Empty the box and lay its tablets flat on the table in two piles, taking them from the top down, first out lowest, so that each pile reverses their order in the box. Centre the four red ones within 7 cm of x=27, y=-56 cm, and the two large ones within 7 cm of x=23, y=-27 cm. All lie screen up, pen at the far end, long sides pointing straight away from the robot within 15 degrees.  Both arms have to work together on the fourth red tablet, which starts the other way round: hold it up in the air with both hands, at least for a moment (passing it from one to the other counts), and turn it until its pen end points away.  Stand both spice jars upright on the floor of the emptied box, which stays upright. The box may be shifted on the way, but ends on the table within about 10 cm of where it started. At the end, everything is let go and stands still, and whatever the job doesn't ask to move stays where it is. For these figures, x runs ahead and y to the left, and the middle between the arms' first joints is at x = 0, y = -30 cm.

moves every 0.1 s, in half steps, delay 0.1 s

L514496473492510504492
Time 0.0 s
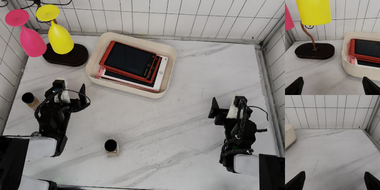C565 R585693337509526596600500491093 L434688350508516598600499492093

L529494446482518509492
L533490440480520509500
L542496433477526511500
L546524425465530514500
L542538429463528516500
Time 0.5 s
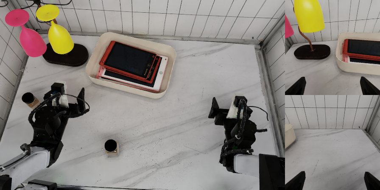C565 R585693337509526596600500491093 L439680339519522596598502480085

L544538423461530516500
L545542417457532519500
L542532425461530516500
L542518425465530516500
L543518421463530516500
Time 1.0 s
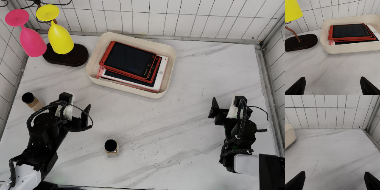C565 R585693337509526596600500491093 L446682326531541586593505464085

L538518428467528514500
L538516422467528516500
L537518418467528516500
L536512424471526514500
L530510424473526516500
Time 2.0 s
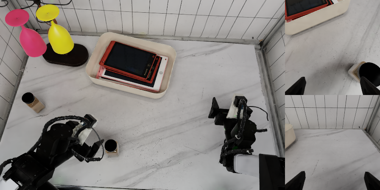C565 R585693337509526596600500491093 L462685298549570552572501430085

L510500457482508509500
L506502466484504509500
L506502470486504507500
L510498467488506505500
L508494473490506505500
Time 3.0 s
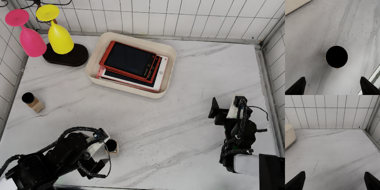C565 R585693337509526596600500491093 L467687287549579537564496423085

L503490490
L502490496
L500490500
L500490500
L500490500
L500490500
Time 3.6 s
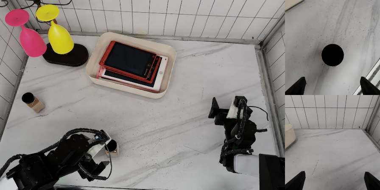C565 R585693337509526596600500491093 L467687286549580535563495423085

L500490500
L500494500
hold
hold
hold
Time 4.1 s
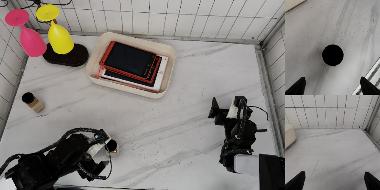C565 R585693337509526596600500491093 L467686286548580535564495423085

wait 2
L513520509
L523544519
L532558526
L532562526
L532544526506500494500
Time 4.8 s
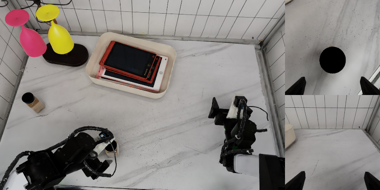C565 R585693337509526596600500491093 L470694288545583532564495423085

L525522523508500492500
L523514521508500492500
L519518517506500494500
L515526513
L511528509
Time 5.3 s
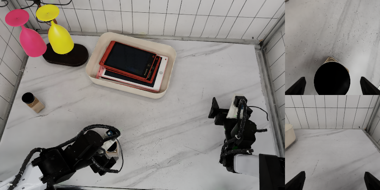C565 R585693337509526596600500491093 L474699291547582534564495423085

L509522510
L509522510
L509522510
L506522508
L502516506
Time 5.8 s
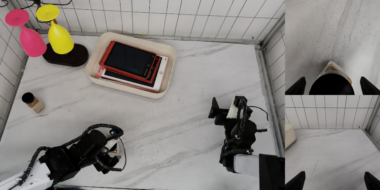C565 R585693337509526596600500491093 L476701293547581534564495423085

L500512502
L498510502
L496512500
L496512498
L494512498
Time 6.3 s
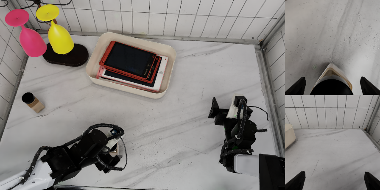C565 R585693337509526596600500491093 L476701293548580535564495423085

L496510498
L498506500
hold
hold
hold
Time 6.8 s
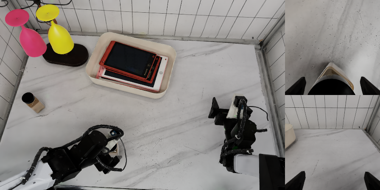C565 R585693337509526596600500491093 L476703293548580535564495423085

hold
L498500500500502502460
L500500500500502502460
L500500500500500500460
L500500498498500500460
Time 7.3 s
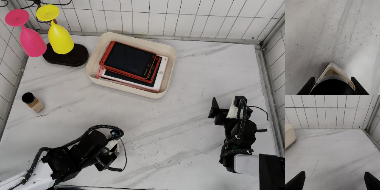C565 R585693337509526596600500491093 L476703293548580535564496423055

L500500498498500500460
L500500498498500500460
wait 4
L492462494
L485422491
L460414496502486500490
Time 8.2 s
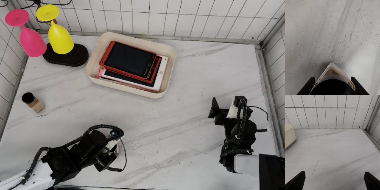C565 R585693337509526596600500491093 L474701292546583533564496423055

L440422507504474496490
L434458506502472498490
L422484507498464502490
L420490511500460500490
L431490514502462498490
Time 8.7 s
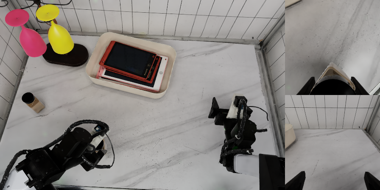C565 R585693337509526596600500491093 L461691293540581543577495437055

L427494514504462498490
L421498515502460498490
L431498512502464498490
L431496514502464498490
L431496516502464498490
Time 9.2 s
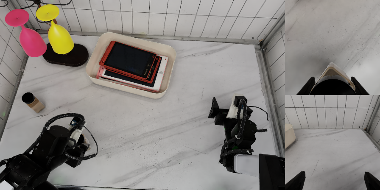C565 R585693337509526596600500491093 L447690295529581551590495456055

L437498516502468498490
L435496518504470500490
L435496522506470500490
L443494521506474498490
L441494527508474500490
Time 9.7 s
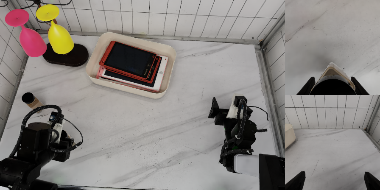C565 R585693337509526596600500491093 L431691298512582556599496485055

L440492534508474500490
L446492535508476500490
L442488543510474499490
L437480550514472499490
L443476551516474501490
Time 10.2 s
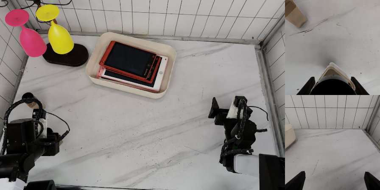C565 R585693337509526596600500491093 L419694301500585553600495507055

L437468558520472503490
L430462564522468505490
L431460560522468505490
L427468560522466507490
L427476558520466507490
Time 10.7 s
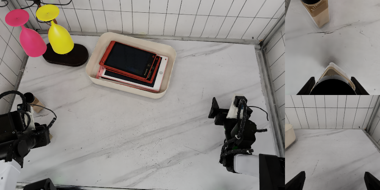C565 R585693337509526596600500491093 L407696307490586551596495528055

L433480554518468507490
L451488547519478509490
L468492540523486509490
L476500533521490509490
L481504523516492505490
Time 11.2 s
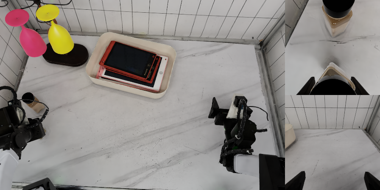C565 R585693337509526596600500491093 L401698310484584552593495537055

L485504519512494505490
L485498521514494505490
L487500521514496505490
L487504519512496505490
L487504519512496505490
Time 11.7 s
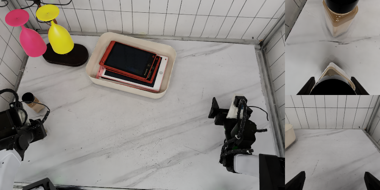C565 R585693337509526596600500491093 L401702311483584552593495538055

L489502519512496505490
L491504513510496503490
L492504506506496504490
L494502504
L494502502
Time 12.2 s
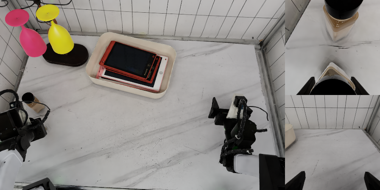C565 R585693337509526596600500491093 L400703313482581555593495538055

L496502500
L496502500
L496502500
hold
hold
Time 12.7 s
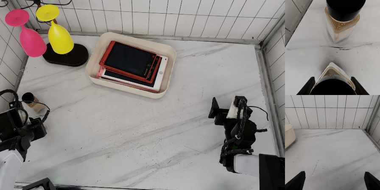C565 R585693337509526596600500491093 L399703313480580556592496539055

hold
hold
hold
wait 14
R478500507484502505468 L500502498500500500514
R457500515471504510468 L502502498500500500508
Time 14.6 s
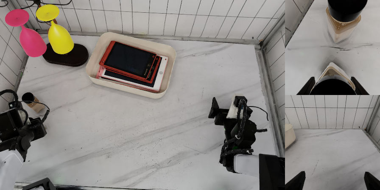C565 R584694337509527596600500491077 L399703313480580556592496539055

R449496519465506510484 L509478481500500500506
R459508512459510510500 L514444473
R474538500451514511500 L518418465
R487548489456514507500 L515426475
R483536491458512506500 L527432474500498494500
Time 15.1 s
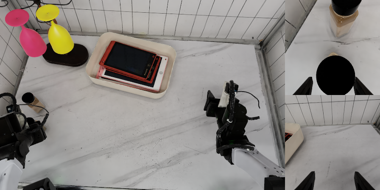C565 R574690342507544590599504490061 L400695307478579557592497540062

R478522495460512508500 L540436472495496490500
R468508504462512508500 L550426469497494490500
R466510502460512508500 L560440491499486486500
R470526496456512509500 L569468510495478482500
R471534490454512507500 L574490528493470478500
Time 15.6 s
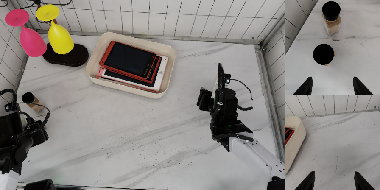C565 R566689345506562578599509485061 L413685306483583554592493540062

R481530487462510504500 L550498525495468482500
R479524487464510504500 L544488531501464484500
R477520489464510504500 L550480539505462484500
R470514496462508506500 L567478552505464480500
R478512493468508504500 L553482545505468482500
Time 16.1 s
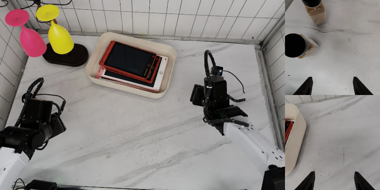C565 R560690347506575566597510480061 L426688312484588544584489553062

R477516487466508504500 L550488541505468482500
R473520486462506506500 L559484547505468482500
R465516490460506506500 L573486554503468480500
R471514488466504506500 L559486545503472482500
R469514482464504506500 L555488543503472482500
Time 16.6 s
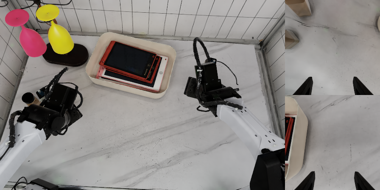C565 R555690350505585553596511475061 L437688320485590541574483566062

R467518480462506506500 L559488547501472482500
R461514486458506508500 L573490558499472478500
R469516482464504506500 L561492545499478482500
R471514478462504506500 L561494543499476480500
R468516474460504506500 L567492546497476478500
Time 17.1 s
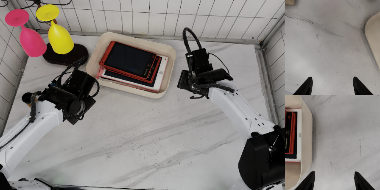C565 R549690352502592540595511471061 L447688328486591539563478574062

R461512482458504506500 L579494557495474476500
R469514476464504504500 L565496542495480478500
R468514472460504504500 L562496536495478478500
R468514470458504504500 L564496536493478478500
R461512478456504507500 L579496551493476476500
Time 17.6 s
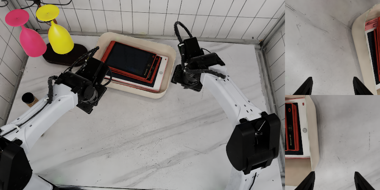C565 R542689355497597526594511467061 L458688339491593536550473582062

R470514470460504504500 L566500538491480480500
R484516459468502502500 L562502532489480481500
R497514452474502498500 L564500532489478479500
R500510460480500497500 L575500544489476477500
R498508470484500497500 L564504530489482481500
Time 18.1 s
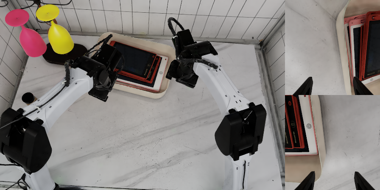C565 R538690355495599515593511464061 L471688351497594534535469588062

R499508476488500499500 L553520523485484485500
R499508482490500499500 L545532513481486489500
R499508486492500498500 L543536518481486489500
R502508492 L537532508481490491500
R500504496 L524530497482494495500
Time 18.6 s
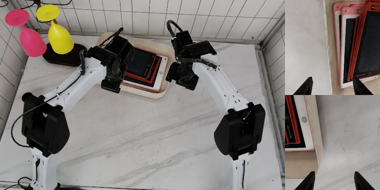C565 R538691351495599509593508464061 L479695358500596527524474593062

L516526491484496497500
R500496502 L511526489486498499500
R500496502 L511526489486500499500
R500496502 L512524491488500499500
R500496504 L512520493488500497500
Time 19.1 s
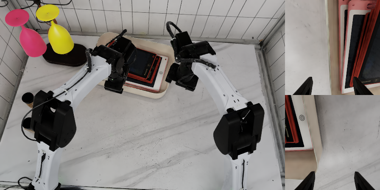C565 R538691351495600509593507464061 L480699357499598522524479595062

R500496502 L510520493488500499500
R500496502 L510520493488500499500
L508516492490500499500
L505512490492500498500
L506506492492500496500
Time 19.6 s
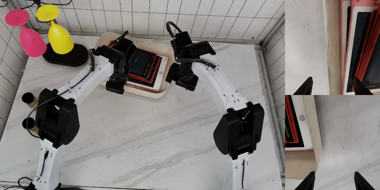C565 R538691351495600509593508464061 L480701358499598520524481595062

L506506492492500496500
L506506492492500496500
L506506492494500498500
L504504494494500498500
L502502496
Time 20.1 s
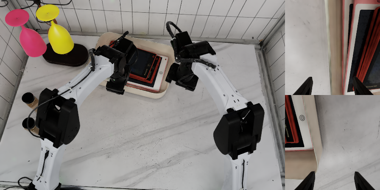C565 R538691351495600509593508464061 L481702357500598518524483596062

hold
hold
hold
hold
hold
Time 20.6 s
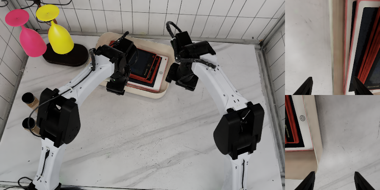C565 R538691351495599509593508464061 L481702357500599516524484596062

hold
L500500500500498500460
L500500500500500500460
L500500500500500500460
L500500500500500500477
L500500500500500500491
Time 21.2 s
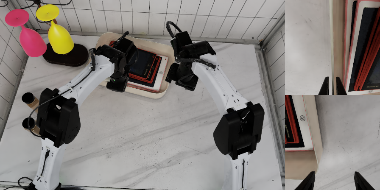C565 R538691351495599509593508464061 L481702356500599516523484596003

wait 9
L498492494498502502498
L495484486496504502498
L490480471494506502498
L485476457490506505498
L478476437488508505498
L473478419486510505498
L471478408486510505498
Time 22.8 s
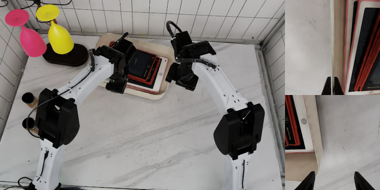C565 R538691351495599509593508464061 L478702351499599512525488596003

L475478407488510505498
L479478413488510505498
L479480409486510505498
L476482405486512505498
L474484397486512505498
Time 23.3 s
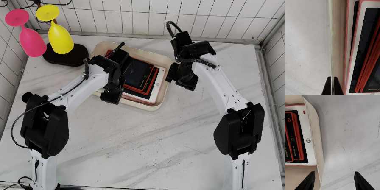C565 R538691351495599509593508464061 L475702340499599511528490596002

R477512509498500500500 L477492407492510502498
R457522515496500502500 L479498421496508500498
R445530519494500502500 L484502437498508500498
R456556509486498501500 L491502456498506500498
R476574495478500499500 L496500470
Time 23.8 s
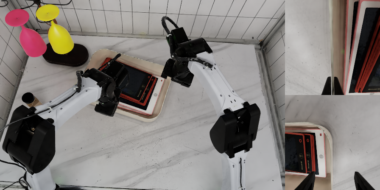C565 R531690355493599513593511465061 L472702331500599512530489595002

R489572491478500499500 L499500476
R492556492482500501500 L499500478
R494548494486500501500 L497500478
R494544496486500501500 L497500478
R496548496486500501500 L499500478496504502498
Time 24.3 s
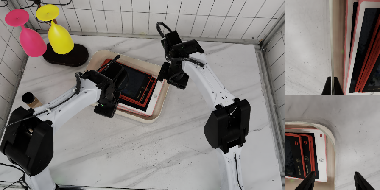C565 R530695355493599507593509465061 L472702330500599512530488595002

R496554496484500501500 L499500484
R498556494484500501500 L499500488
R498552494486500501500 L499500490
R496544494488500501500 L499500490
R498540496490500501500 L499500490
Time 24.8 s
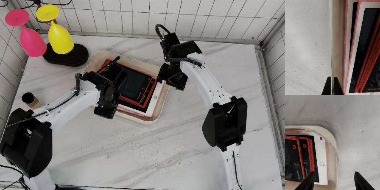C565 R530699355492600504593509465061 L472702329500599512530488595002

R498540496490500501500 L499500490
R500540496490500501500 L497500490
R498540494490500499500 L498500492
R500540494490500499500 L498500496
R500536494490500499500 L498500496
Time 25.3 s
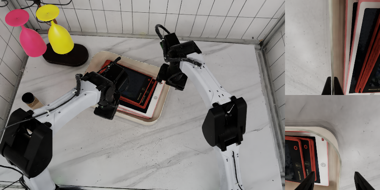C565 R529701354492600502593508464061 L472702329499599512531489595002

R500524496492500500500 L498500496
R500508498 L498500496
L496500496
R502492500 L496500496
R500492500 L498500496
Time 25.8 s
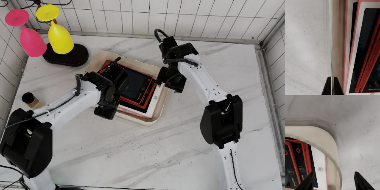C565 R529704354492600499593507464061 L472702329499599512531489595002

R500492500 L498500496
R500492500 L498500496
R500494500 L498500496
hold
hold
hold
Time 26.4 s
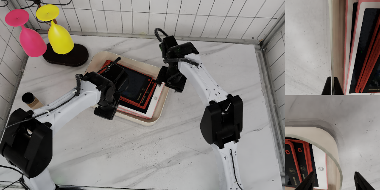C565 R529704354492600499593507464061 L472702329499599512531489594002

hold
R500500500502500500460 L498500498498500500528
R500500500502500500460 L498500498498500500528
R500500500502500500460 L500500504500498498519
R500500500502500500478 L505498524508492496500
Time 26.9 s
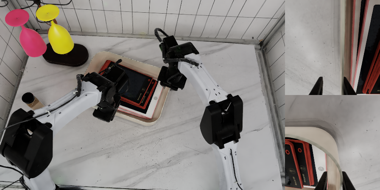C565 R530704354493600499593506464005 L471702325497600507535495593029

R496498502502500502493 L505498524508492496500
R496498504 L505498524510492493500
R496498506 L505498522508492496500
R496498504 L509498521508494496500
R496498504 L507498520508494496500
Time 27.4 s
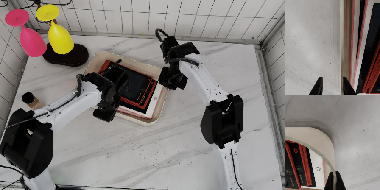C565 R530704353493600499593506464003 L472702326498600507534494594029

R496498504 L505498518508496496500
R496498504 L503474512506498498500
R496498504 L500452504
R496498504 L498430502
R496498504 L494416500
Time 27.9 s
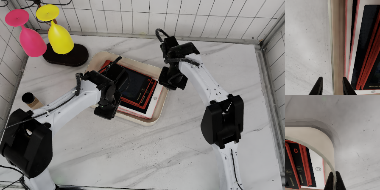C565 R530704353493600499593506464003 L473697329500599511532489594029

R498498504 L489432523502508500500
R496498504 L487454547504512500500
R498498504 L485480549502514500500
R496498502 L487506555500520502500
R496494504 L494520560498526502500
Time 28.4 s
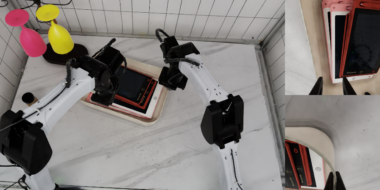C565 R530704353493600499593506464003 L472688339503598517533483593029

R498494504 L497516554500524502500
R498494504 L501526548504526500500
R498494504 L504536532504526500500
R498494504 L508542532506524498500
R498494504 L507540524504520498500
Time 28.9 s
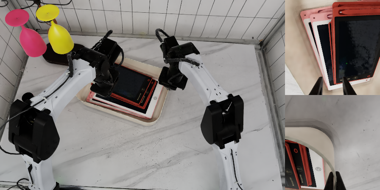C565 R530704353493600499593506464003 L472692349506598519543480588029

R498494502 L505542516502516500500
R498494502 L505540512504516500500
R498496502 L507540510502514500500
R498494504 L504538508502514500500
R498496502 L505532510502512500500
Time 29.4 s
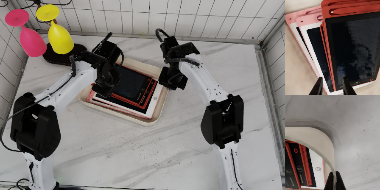C565 R530704353493600499593506464003 L472698351509597521548477585029

R498496502 L502532508502512500500
R498496502 L504534506502510500500
R498496502 L502534504500510500500
R498496502 L502528502500508500500
R498496502 L502522502500508502500
